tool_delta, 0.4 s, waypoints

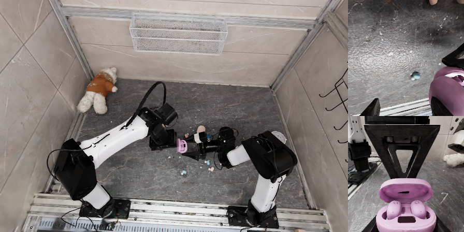R 68 751 330, -100 6 -4, -4 -1 100, 59. L -4 729 322, 30 95 0, 95 -30 3, 59. Camera 869, 2 83 55, 100 -3 0

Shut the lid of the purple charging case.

R500499500500500500490 L503529503498501497501
